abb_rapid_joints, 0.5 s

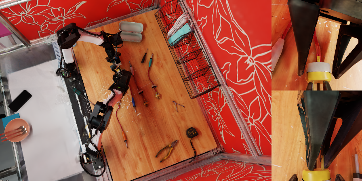R joints 48 127 79 5 -29 -44, 315 156 47, 10 81 -58, 95 10 30, 46. L joints 2 102 54 -34 47 77, 313 189 52, 13 -74 -66, -98 -19 2, 14. Camera 246 -350 1400, 9 24 -97, 94 -33 1
T_ROB_R: MoveAbsJ [47.7,126.6,79.5,5.3,-29.1,-44.4], vmax, fine, tool0;
T_ROB_R: g_MoveTo 46.4;
T_ROB_L: MoveAbsJ [1.9,102.1,54.0,-33.7,47.4,76.5], vmax, fine, tool0;
T_ROB_L: g_MoveTo 13.8;

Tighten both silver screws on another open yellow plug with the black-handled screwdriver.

T_ROB_R: MoveAbsJ [44.2,121.1,74.4,3.1,-31.2,-47.8], vmax, fine, tool0;
T_ROB_R: g_MoveTo 42.9;
T_ROB_L: MoveAbsJ [3.5,104.3,52.3,-30.2,50.2,78.0], vmax, fine, tool0;
T_ROB_L: g_MoveTo 0.0;
